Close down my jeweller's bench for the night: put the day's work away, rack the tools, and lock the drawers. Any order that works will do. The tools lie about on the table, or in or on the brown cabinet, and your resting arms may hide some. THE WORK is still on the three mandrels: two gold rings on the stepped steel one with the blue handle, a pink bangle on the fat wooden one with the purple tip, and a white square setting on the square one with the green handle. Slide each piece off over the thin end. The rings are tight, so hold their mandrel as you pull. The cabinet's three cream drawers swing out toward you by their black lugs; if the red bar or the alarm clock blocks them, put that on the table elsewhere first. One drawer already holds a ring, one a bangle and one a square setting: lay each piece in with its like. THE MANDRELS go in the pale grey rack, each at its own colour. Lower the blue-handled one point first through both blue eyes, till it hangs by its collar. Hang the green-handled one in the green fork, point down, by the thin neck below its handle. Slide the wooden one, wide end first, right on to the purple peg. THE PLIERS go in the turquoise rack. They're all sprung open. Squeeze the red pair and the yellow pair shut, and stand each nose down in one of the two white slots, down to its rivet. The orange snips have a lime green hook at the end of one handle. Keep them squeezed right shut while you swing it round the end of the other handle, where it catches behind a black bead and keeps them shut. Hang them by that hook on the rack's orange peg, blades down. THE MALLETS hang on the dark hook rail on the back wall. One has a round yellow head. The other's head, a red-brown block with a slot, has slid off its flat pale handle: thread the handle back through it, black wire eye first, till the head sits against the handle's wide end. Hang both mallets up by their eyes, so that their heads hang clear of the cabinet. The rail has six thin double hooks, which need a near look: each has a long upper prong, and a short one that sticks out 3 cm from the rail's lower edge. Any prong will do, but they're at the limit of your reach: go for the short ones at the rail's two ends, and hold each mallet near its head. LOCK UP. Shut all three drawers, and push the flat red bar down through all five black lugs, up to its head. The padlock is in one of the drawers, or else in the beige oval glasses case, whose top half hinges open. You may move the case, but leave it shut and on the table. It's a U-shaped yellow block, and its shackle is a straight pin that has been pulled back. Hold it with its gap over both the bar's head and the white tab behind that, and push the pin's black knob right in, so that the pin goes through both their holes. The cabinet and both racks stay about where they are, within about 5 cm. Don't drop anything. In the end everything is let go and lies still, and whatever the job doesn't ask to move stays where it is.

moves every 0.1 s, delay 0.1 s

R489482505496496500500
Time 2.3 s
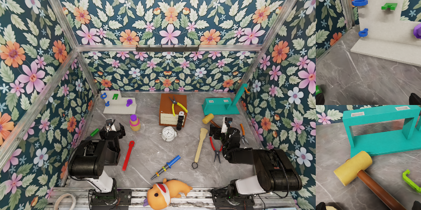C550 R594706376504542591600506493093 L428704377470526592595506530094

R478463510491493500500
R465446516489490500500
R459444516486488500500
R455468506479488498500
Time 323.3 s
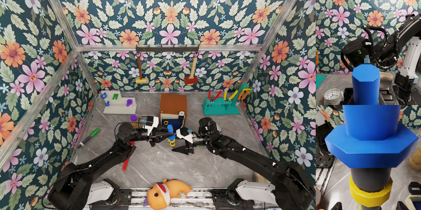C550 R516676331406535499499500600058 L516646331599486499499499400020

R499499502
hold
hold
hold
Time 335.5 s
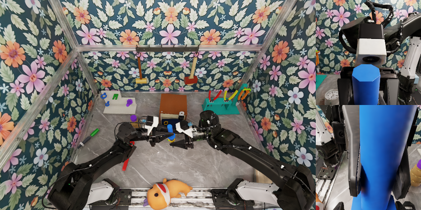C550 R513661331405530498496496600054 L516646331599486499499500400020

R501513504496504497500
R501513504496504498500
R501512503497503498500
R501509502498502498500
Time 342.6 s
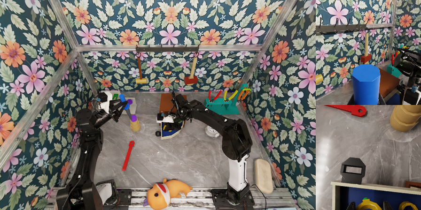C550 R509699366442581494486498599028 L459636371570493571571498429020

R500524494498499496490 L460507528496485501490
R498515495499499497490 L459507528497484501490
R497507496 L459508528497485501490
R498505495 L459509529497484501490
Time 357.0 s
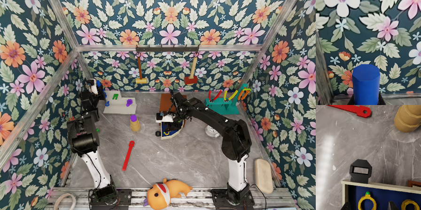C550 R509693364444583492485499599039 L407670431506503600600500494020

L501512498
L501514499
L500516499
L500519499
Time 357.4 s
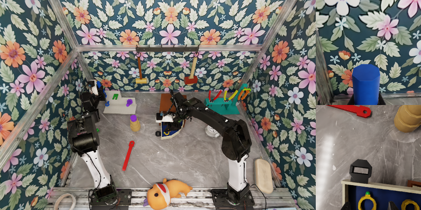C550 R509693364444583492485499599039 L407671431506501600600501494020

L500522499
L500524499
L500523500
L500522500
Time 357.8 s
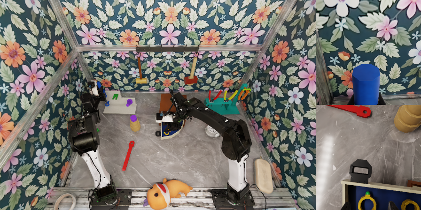C550 R509693364444583492485499599039 L407672431506500600600501494020

L500516499
L500509499
L500510498
L500509499
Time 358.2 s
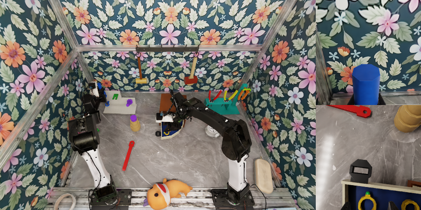C550 R509693364444583492485499599039 L407674431506501600600501494020

L500509499
L500509500
L500508500
L500508500
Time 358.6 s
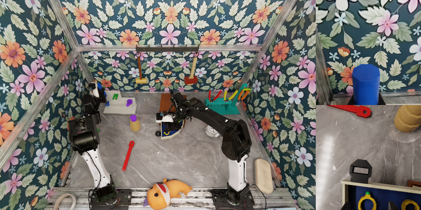C550 R509693364444583492485499599039 L407674431506500600600501494020

L500508500
L500508500
L499507500
L499507500
L500507501
L500506501
L499506500
L499506500
L500506500
L500506500
L499506500
L499506500
L499506500
L499505500
L499505500
L499508500
L499511500
L499512500
L499513500
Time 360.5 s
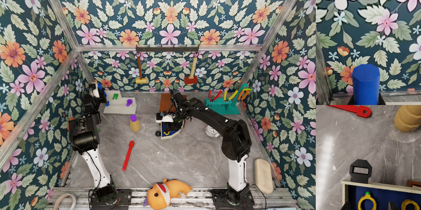C550 R509693364444583492485499599039 L407679431506504600600500494020

L500500500
L500497499
L500497499
L499497499
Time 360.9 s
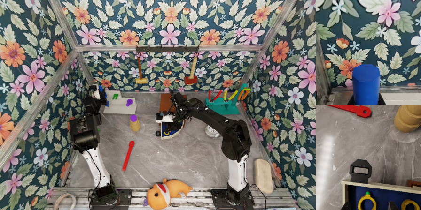C550 R509693364444583492485499599039 L407680431506503600600501494020

L500497500
L499497500
L499497500
L500497500
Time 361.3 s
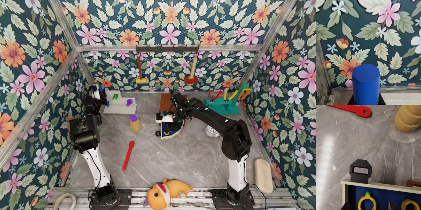C550 R509693364444583492485499599039 L407680431506503600600501494020

L500497500
L499497500
L500497500
L500497500
L500497500
L499497500
L499497500
R515499497500501499500 L499497500501500500524
R529497493500503499500 L500497500501500500524
R537494491500504500500 L500497500501500500520
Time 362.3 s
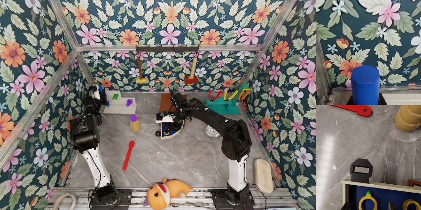C550 R512697362446584490486503599039 L407682431505504600600500494042

R542481495504506502500 L500491485
R541473499506506503500 L499486471504501501500
R535476499506504503500 L499482466504501502500
R536479503505506503500 L508463467505503503494
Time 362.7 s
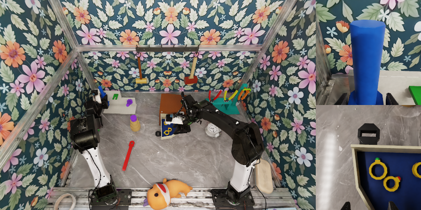C550 R526693362446584496496502600039 L407692425504512599600497496042

R538483504503507502500 L519448470506504505494
R536484504502507502500 L526447474505505505500
R533481506502508502500 L533455477501506506488
R531481506502508502500 L540466480496507506488
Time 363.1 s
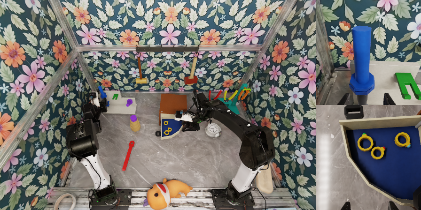C550 R538691365446584503506500600039 L410682416505511599600499496032

R532481506501509502500 L546475479491507505494
R522485502501506501500 L533480485493505504500
R521484503500507501500 L530483483492504504488
R522483505500509501500 L531489481490503504488
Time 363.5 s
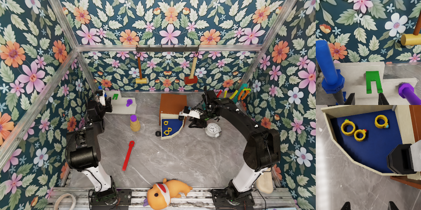C550 R546689369446584509516500599039 L423678411511520597599501488021

R528480510501512502500 L537490477488503504494
R523479509502510502500 L531486482493503504500
R511480504503506502500 L530487482493503504492
R501480500503502502500 L530493480491503504492
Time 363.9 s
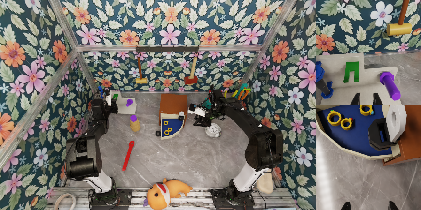C550 R554688372447584513526502596039 L434677406514532594599501484010

R498481499503501501500 L535494477489503504500
R498482498503500501500 L529489481493503504500
R498482499504500501500 L528489481494503504496
R498485499503500501500 L528491481493502504500
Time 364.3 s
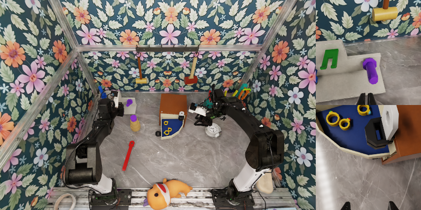C550 R554686372447584514527501596039 L444680400517544588598502481000

R498490499 L534491480491503504500
R498497499 L527485485495503503500
R498502499 L526484486496502502500
R499503499 L526486485496501502500
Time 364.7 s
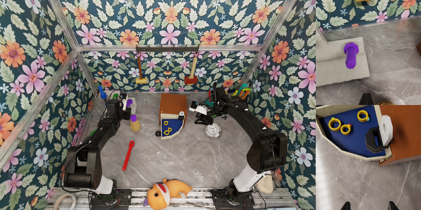C550 R554683372447583516527499596039 L454685394518556581597503476000

R500502500 L532488482494501502500
R500502500 L527483487497502501500
R500502500 L524484488497501500500
R500502500 L525488487496500500500
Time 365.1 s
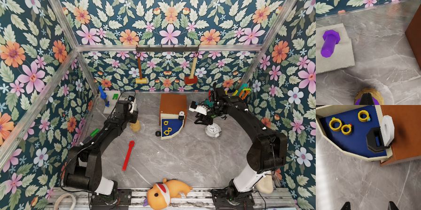C550 R554683371447583516527499596039 L464688389519565573596504472000

R500502500 L532492484494501500500
R500502500 L527490488497501499500
R500502500 L524495490496500499500
R500502500 L524501489494500500500
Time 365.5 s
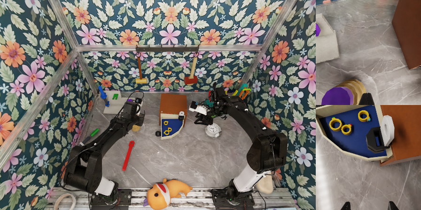C550 R554683371447583516527499596039 L473690383520571567595503469000

R500502500 L531505488492500501500
L526501491495501500500
R500502500 L524502491495500499500
L524505490494499499500
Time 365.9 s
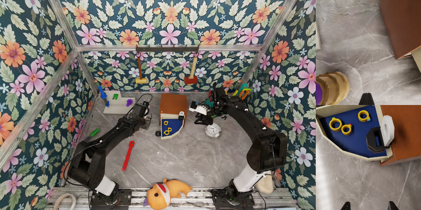C550 R554683371447583516527499596039 L482696378519578559594502466000

L530509489493500500500
L526504492495500499500
L524504492495500499500
L525504493495499499500
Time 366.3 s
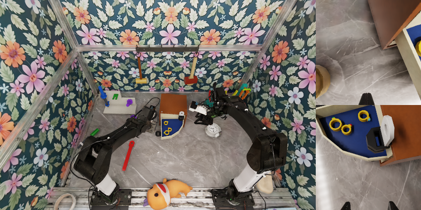C550 R554683371447583516527499596039 L490703373519584551593501464000

L528505494496500499500
L533503494497500499500
L532498497498499498500
L534490502504498496500
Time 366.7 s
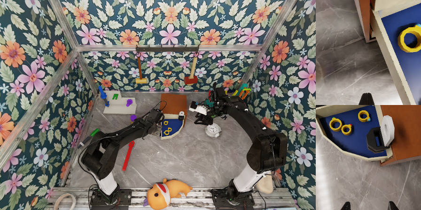C550 R554683371447583516527499596039 L498708370517588544593501462000

L537487504509498494500
L538486507514498492500
L540485513518498491500
L538486520519497490500
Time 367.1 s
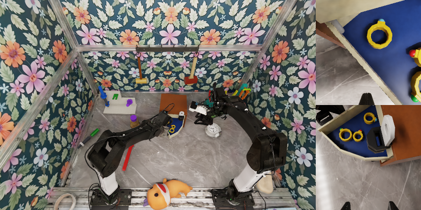C550 R554683371447583515527500596039 L509708370520583551592501461000

L536488525520497490500
L525488521516497491500
L521486523515498491500
L519483524515498491500
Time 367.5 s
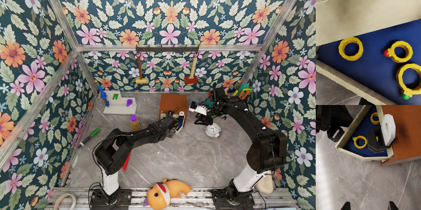C550 R554684371447583515527500596039 L517709374523575561593502462000

L520482526516498491500
L517482521513499492500
L514481519513499493500
L512480518513500493500
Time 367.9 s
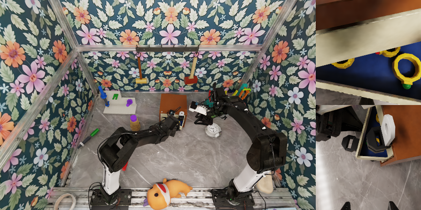C550 R554684371447583515527499596039 L520710379525569568593501464000

L511481518513500493500
L510482517513500494500
L508483515511500495500
L507482515509500495500
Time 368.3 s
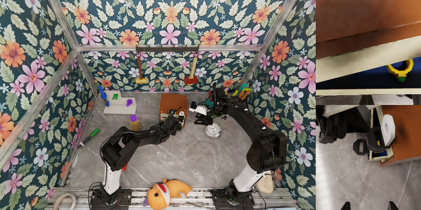C550 R554684371447583515527499596039 L522709382527563572593501464000

L506483515507500496500
L506483515506501496500
L506483513506501496500
L506481512505500496500
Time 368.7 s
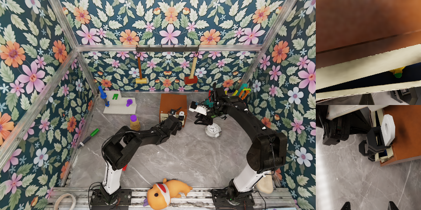C550 R554684371447583515527499596039 L523710383528562573593501464000

L506480512505500496500
L505480512505500496500
L505480511505500496500
L505480511505500496500
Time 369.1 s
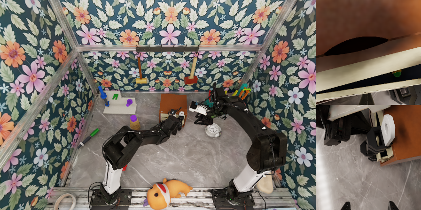C550 R554684371447583515527499596039 L523710384528562573593501464000

L504481510505500496500
L503485507504500497500
L502490504503500498500
L502491503
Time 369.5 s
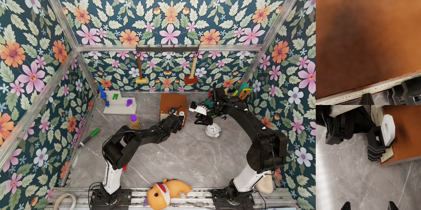C550 R554684371447583515527499596039 L524707385529560575593501464000

L502492503502500498500
L502492503502500498500
L502492503502500498500
L502492502
L502492502
L502492502
L502492502
L502493502
L502493502
L502493502
L502493502
L502493502
L502493502
L501493502
L501493502
L501494502
L500496502
L500496502
